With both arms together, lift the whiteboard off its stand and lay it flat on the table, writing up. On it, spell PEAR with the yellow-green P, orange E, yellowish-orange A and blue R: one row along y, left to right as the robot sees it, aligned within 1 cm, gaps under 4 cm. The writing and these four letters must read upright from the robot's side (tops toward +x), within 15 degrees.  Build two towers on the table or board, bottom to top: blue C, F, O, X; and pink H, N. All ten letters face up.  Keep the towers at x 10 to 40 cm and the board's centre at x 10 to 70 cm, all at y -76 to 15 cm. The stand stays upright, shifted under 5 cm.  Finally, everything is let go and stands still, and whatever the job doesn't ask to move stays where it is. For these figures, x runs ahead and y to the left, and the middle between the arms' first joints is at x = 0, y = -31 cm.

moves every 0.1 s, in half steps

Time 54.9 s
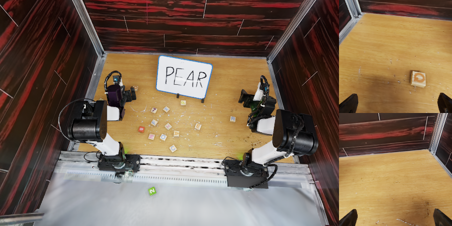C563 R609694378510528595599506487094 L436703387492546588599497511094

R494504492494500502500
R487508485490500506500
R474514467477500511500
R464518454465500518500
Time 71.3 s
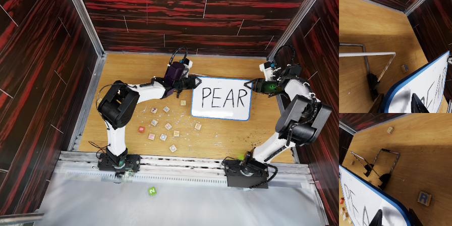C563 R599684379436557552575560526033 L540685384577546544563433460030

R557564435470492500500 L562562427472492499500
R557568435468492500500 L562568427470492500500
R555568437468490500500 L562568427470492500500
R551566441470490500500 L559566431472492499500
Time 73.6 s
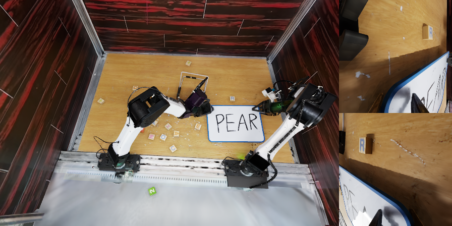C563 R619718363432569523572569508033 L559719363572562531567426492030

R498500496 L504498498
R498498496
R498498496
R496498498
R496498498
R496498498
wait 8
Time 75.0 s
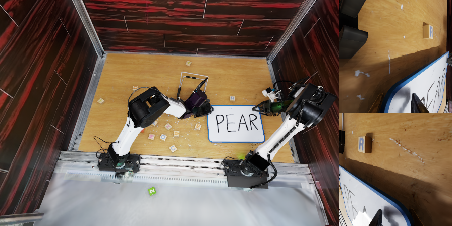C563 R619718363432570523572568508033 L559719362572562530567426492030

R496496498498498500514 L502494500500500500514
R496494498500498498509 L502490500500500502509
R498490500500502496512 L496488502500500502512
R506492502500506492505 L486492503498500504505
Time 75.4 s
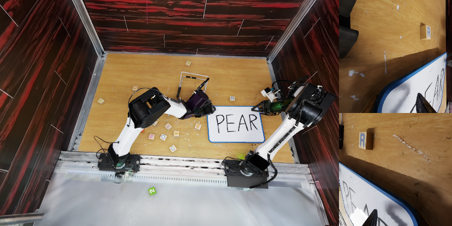C563 R618718362432571519574567512046 L561718362572562532567426491044

R512492501500508490512 L482490501496502506512
R518492501499510488509 L476490499496502508509
R524492503499512484513 L466492500495502510512
R526494503499512482508 L458494498495500514508
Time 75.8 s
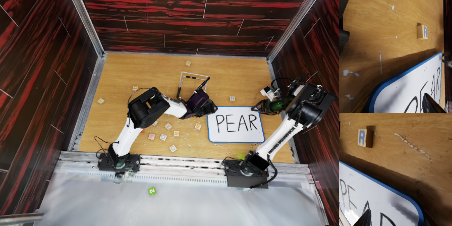C563 R619717362437575518577562513062 L561717362572562532567426490059

R536496504501514478500 L446494499495500516505
R542496504501514476500 L436496501495500518500
R544490506501516476500 L434490501495500516500
R542484506501516478500 L436484503497500514500
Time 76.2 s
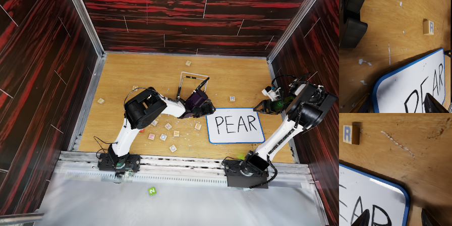C563 R623718361447583517585551514064 L556717360568567530572431490062

R530482506501516486500 L448484507497500510500
R518480507504516494500 L460484508498498506500
R512482507504516500500 L466490506496498506500
R508482508504516504500 L468496506496498506500
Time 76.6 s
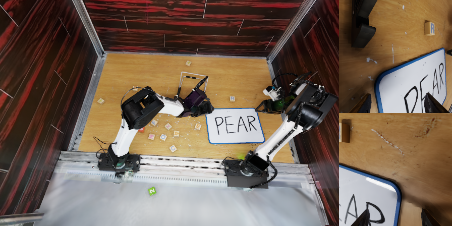C563 R626718361452586516588546514064 L554716360567568530573432490062

R506480508504516504500 L470494505496500504500
R506480508504516504500 L470492507
R504482508504514504500 L476490507
R502486506504512506500 L486492503
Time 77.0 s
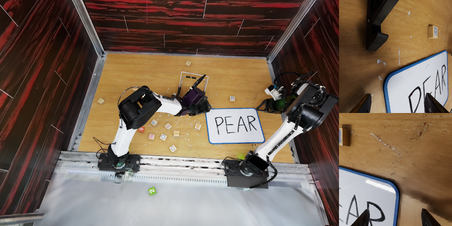C563 R627716362454586519589545511064 L551715362565569532574434492062

R496494504502508506500 L496498496
R494498502502504506500 L500504492
R494500502 L500506494
L502502498
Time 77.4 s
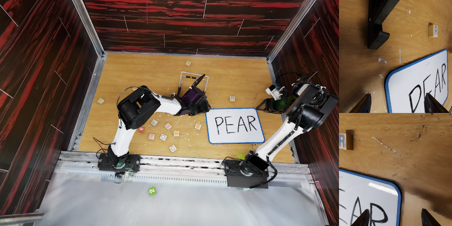C563 R626716362452585521588547509064 L550715361565569530574434492062

hold
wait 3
R500490498 L502482500
R500480498 L502462500
R500452498 L480420501500496508500
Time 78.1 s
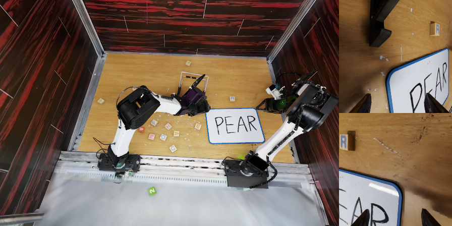C563 R626715362452585522587548509064 L549714360564571529576435492062

R498426500498498498500 L462380502503494514500
R469426522485498489500 L412392502503492528500
R436438537471498477500 L364430503500490542500
R408472545460500468495 L318494499491490561500
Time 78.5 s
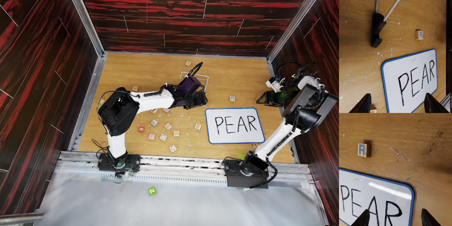C563 R623705366455587520589544509064 L542695361561573532578438492062

R402498545454506460495 L297538492484490571500
R426514538460516454493 L289556479474494575500
R446518539467522448500 L288552471470498574500
R460528538477526449500 L298538470467502566500
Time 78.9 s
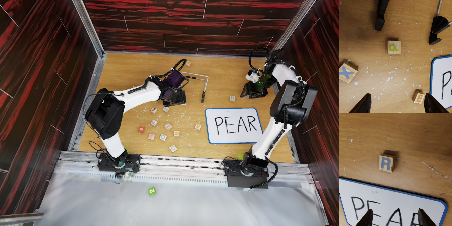C563 R602703375473596503596526505056 L509698362531591526595468502062

R466534540484526451500 L306530468465506560500
R474538539490524456500 L326524465464508550500
R478538543496520460500 L344518466466510544500
R488540541500518466500 L368510469470510534500
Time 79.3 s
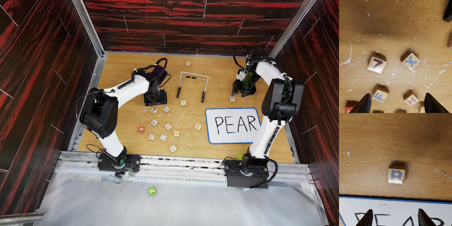C563 R593707379490599499599510498056 L483702360510599511599489505062

R494540538502516470500 L384504472475510527500
R506542532503512478500 L407500477481510519500
R511542525501510482500 L423500480485510515500
R515538519501506486500 L443500481489508513500
